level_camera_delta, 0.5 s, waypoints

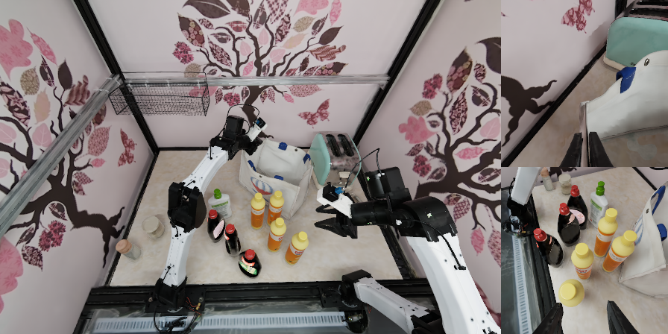R 200 533 262, -72 65 23, 31 1 95, 44. L 41 614 665, 65 50 58, 59 15 -79, 6. Camera 856, 0 76 64, 100 0 0

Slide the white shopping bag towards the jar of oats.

R500500500500500500501 L495487500501499499495
